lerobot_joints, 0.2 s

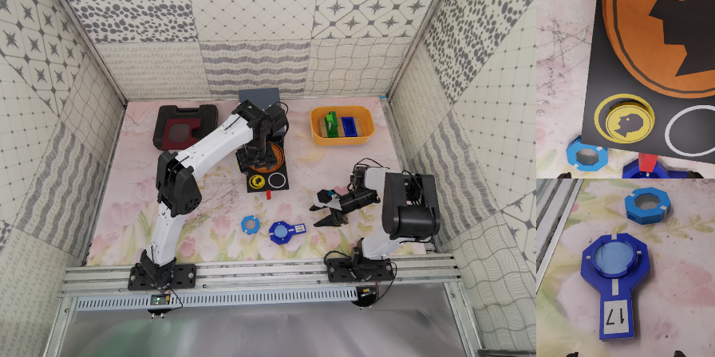R joints -4 88 36 -59 -55 -110, 158 -180 70, -15 83 -53, 99 12 -9, 50. L joints -47 125 125 -89 -1 -61, 291 5 155, 0 0 -100, 25 -97 0, 67. Camera -187 -10 941, 49 -2 -87, -4 -100 0
{"right_j1.pos": -4.1, "right_j2.pos": 88.3, "right_j3.pos": 35.9, "right_j4.pos": -58.9, "right_j5.pos": -54.6, "right_j6.pos": -110.4, "right_grip.pos": 55, "left_j1.pos": -46.5, "left_j2.pos": 125.3, "left_j3.pos": 124.6, "left_j4.pos": -89.1, "left_j5.pos": -1.1, "left_j6.pos": -60.7, "left_grip.pos": 74}

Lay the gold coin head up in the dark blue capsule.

{"right_j1.pos": -2.7, "right_j2.pos": 89.5, "right_j3.pos": 33.9, "right_j4.pos": -57.8, "right_j5.pos": -57.5, "right_j6.pos": -112.1, "right_grip.pos": 55, "left_j1.pos": -46.5, "left_j2.pos": 125.3, "left_j3.pos": 124.6, "left_j4.pos": -89.1, "left_j5.pos": -1.1, "left_j6.pos": -60.7, "left_grip.pos": 74}
